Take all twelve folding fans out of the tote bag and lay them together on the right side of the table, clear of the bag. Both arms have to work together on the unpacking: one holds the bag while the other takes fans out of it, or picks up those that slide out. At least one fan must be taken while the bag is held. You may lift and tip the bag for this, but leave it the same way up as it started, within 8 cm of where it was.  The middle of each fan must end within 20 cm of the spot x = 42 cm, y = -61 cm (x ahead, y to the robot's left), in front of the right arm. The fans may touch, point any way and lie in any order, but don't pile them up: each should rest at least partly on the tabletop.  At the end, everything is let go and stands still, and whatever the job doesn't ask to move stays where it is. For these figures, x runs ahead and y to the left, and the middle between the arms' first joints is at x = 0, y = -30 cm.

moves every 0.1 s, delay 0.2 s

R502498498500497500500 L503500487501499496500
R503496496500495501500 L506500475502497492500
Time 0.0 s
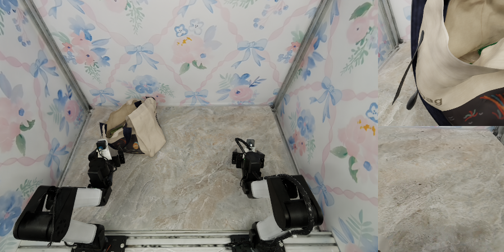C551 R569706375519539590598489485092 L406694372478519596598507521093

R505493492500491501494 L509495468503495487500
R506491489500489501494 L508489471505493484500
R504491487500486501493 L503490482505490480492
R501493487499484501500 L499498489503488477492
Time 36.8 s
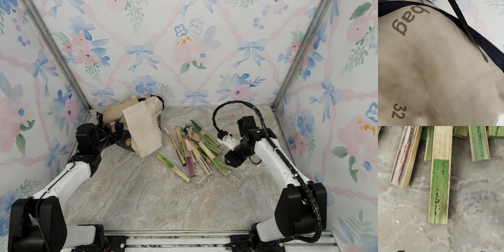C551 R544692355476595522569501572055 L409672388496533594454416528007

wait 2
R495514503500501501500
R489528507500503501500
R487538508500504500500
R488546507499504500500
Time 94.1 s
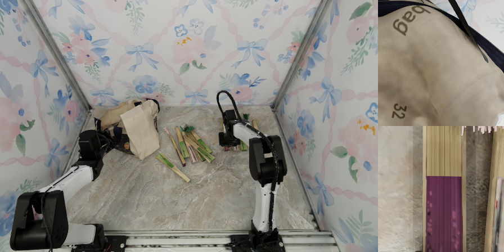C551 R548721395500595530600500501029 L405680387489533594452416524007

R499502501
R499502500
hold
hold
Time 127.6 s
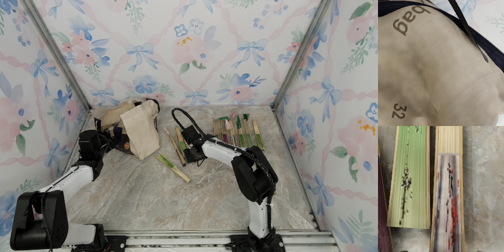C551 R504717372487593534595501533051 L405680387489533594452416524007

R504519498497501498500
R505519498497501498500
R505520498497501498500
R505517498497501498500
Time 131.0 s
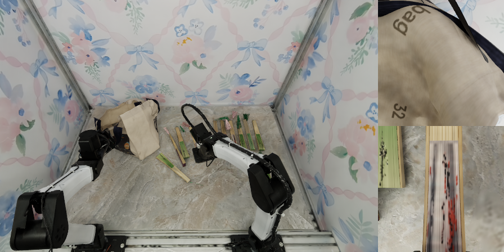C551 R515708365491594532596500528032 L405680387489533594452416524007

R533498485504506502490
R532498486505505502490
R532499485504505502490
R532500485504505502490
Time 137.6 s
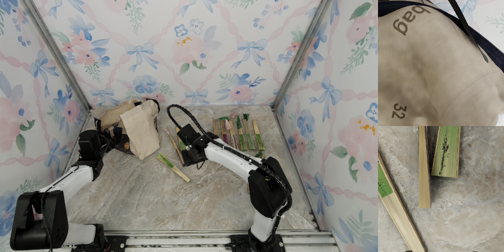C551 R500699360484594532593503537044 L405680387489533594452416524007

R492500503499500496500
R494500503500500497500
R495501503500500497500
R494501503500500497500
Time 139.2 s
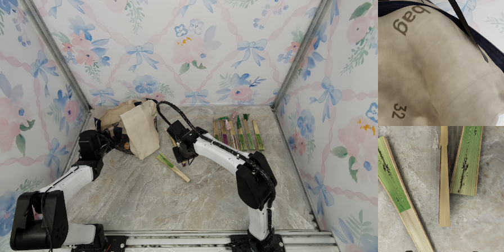C551 R492699363486594530592501540044 L405680387489533594452416524007

hold
hold
R498513508500499500490
R496526514500499500490
R495534519500499500495
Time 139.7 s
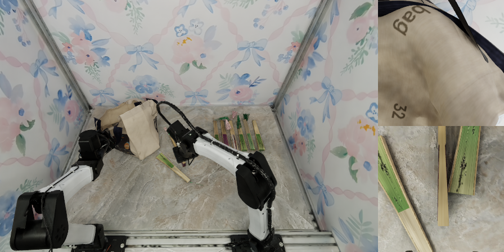C551 R493699363487594530592500540041 L405680387489533594452416524007

R496526516
R499522512
R499519508502498502500
R500522505
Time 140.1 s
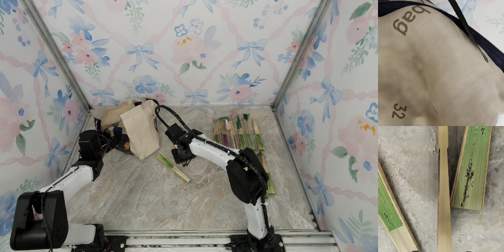C551 R491708366489595529592499539034 L405680387489533594452416524007

R501519503
R502518503
R502516503
R503516502
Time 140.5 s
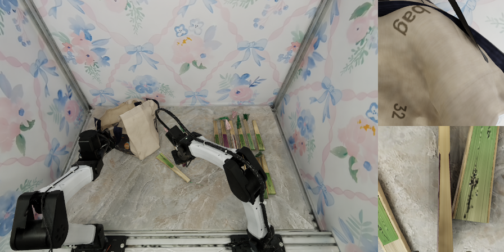C551 R490712367488595530592499540034 L405680387489533594452416524007

R503517501
R503517501
R503516501
R504516501
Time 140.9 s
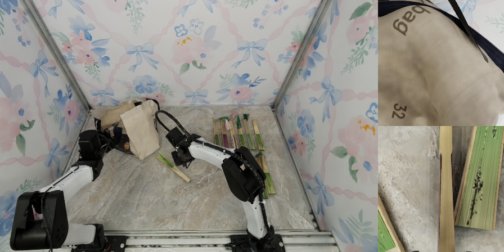C551 R490715368487594531592499540034 L405680387489533594452416524007

R504513501
R504511501
R504508501
R504508500
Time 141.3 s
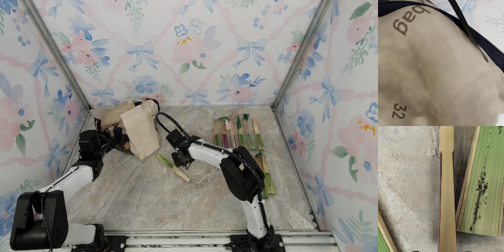C551 R490718368487594531592500540034 L405680387489533594452416524007

R505508500
R505508499
R504507499
R501504499
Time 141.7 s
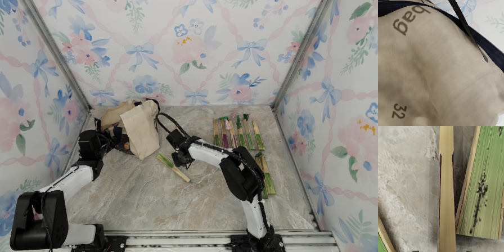C551 R490718368487594531592499540034 L405680387489533594452416524007

R498501500
R498500499
hold
hold
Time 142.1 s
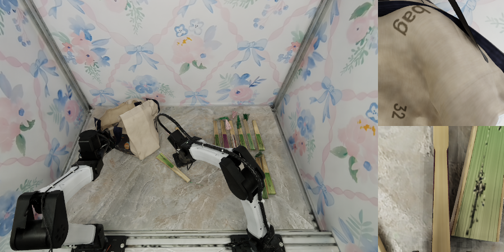C551 R491720368487594530591500541034 L405680387489533594452416524007

hold
hold
R500499500500500500466
R500499500500500500466
R500499500500500500487
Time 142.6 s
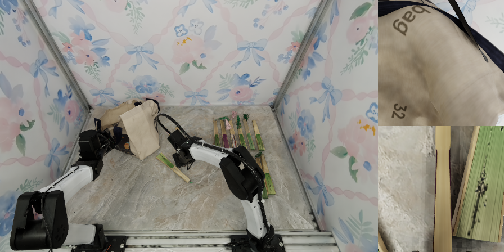C551 R491720368486594530591500541023 L405680387489533594452416524007

R500499500500500500488
R500499500500500500488
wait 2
R501478499
R502457499
R514454492500503500490
R526455487502505501490
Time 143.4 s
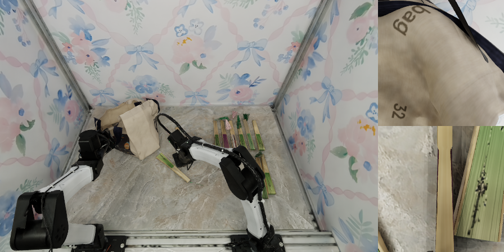C551 R491719368487595529591500541012 L405680387489533594452416524007

R534463483503507501490
R540476481502508501490
R541486482503509501490
R541490483503509501490
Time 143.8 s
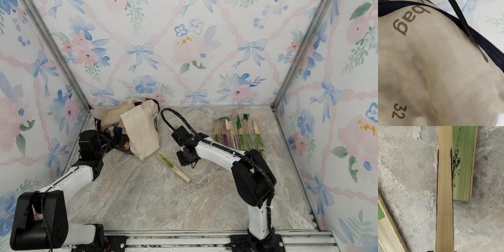C551 R498709364488595529592500539012 L405680387489533594452416524007

R539488486505510502490
R537485489507510503490
R536485490508510503490
R537486489508510502490
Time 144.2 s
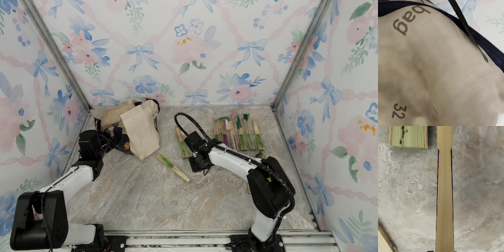C551 R512710356492596528595499532012 L405680387489533594452416524007

R537488489507510502490
R537489489507509502490
R538490489507509502490
R538490488506509501490
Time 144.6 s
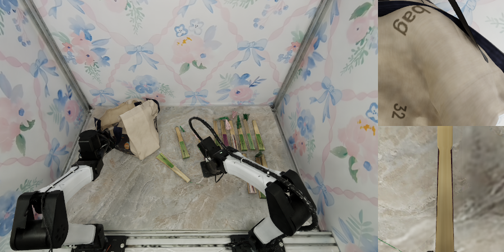C551 R524709349493595530597499524012 L405680387489533594452416524007

R537491487506508501490
R538491486506508501490
R540494483505507500490
R538494483504506500490
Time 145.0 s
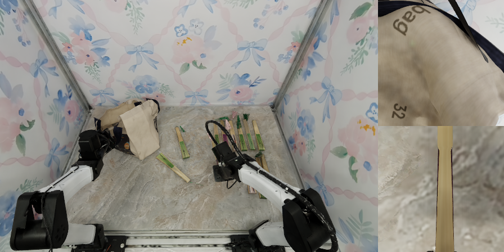C551 R537708345495594534599500514012 L405680387489533594452416524007

R537499481503506500490
R534504481502505500490
R530507482501505500490
R521505487
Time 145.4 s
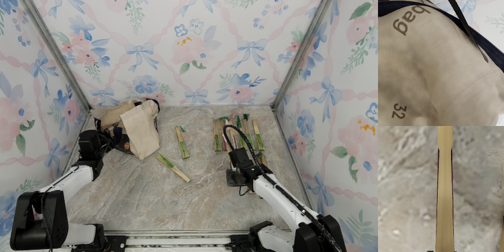C551 R550708339498593538600500504012 L405680387489533594452416524007

R512507493
R506510496
R504511498503498500490
R503508502504499501490
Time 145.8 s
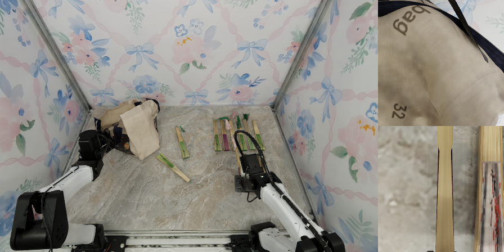C551 R558711335501593536600500500012 L405680387489533594452416524007

R502502506506499501490
R500500508506499501490
R499501508506499501490
R499502507505500501490
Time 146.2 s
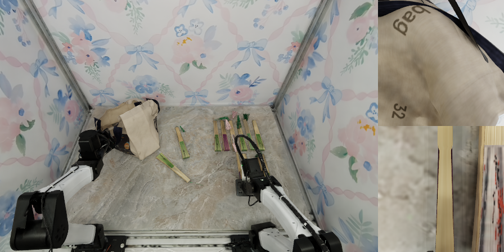C551 R559716333501594535600499500012 L405680387489533594452416524007

R499504506504500501490
R499503506504500501490
R499501506504500501490
R499498506504500501490
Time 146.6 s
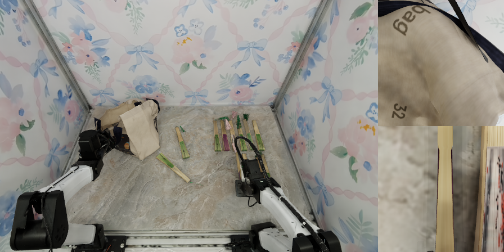C551 R559718333500593536600499501012 L405680387489533594452416524007

R500496506504500501490
R500496505503500500490
R500497505
R499497504
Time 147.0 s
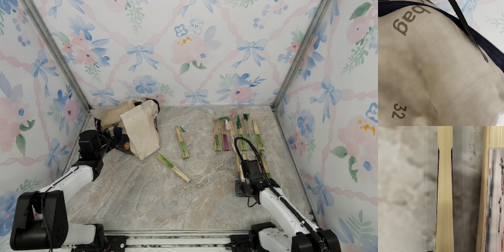C551 R559718333500593537600500501012 L405680387489533594452416524007

R499497503
R499498502
hold
hold
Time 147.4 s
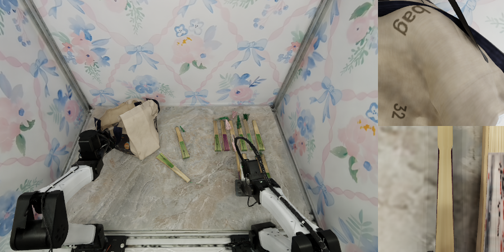C551 R559718334500592538600500501012 L405680387489533594452416524007

hold
R500499500501500500514
R500499500500500500512
R500481500500500500510
R499463499
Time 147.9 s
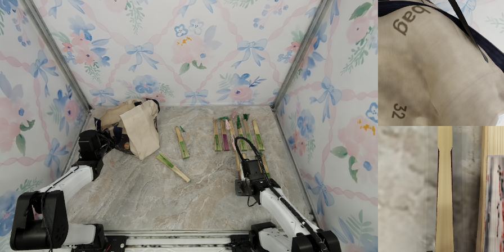C551 R559718335500592539600500501019 L405680387489533594452416524007

R485453509499499500500
R472455516498497500500
R465478516494496499508
R468495515493498498508
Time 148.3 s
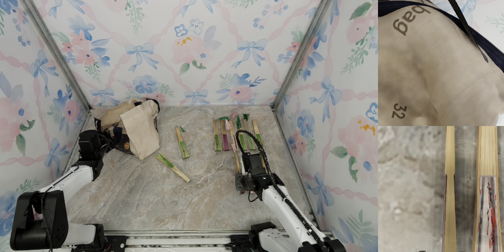C551 R555706339497590544600501504024 L405680387489533594452416524007

R472503514493500497505
R471499519496500498505
R468496524499500498505
R468496525499500499500
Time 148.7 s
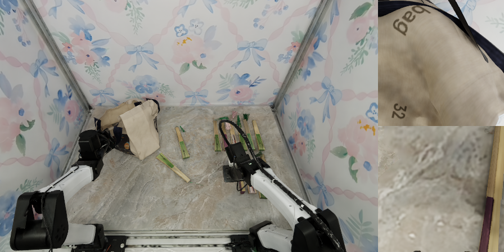C551 R543703344495593537599501511033 L405680387489533594452416524007

R467497525500499499505
R467496527500499499505
R467497527500499499500
R466497528500499499505
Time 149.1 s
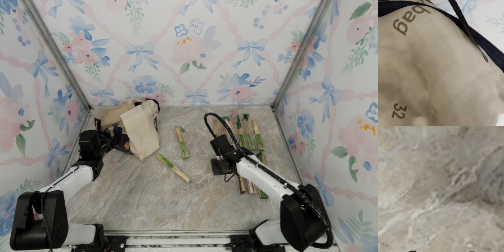C551 R531703351494593535599501515039 L405680387489533594452416524007

R466498526499498498505
R467499525499498498500
R467500523498498497506
R469502522497498497506
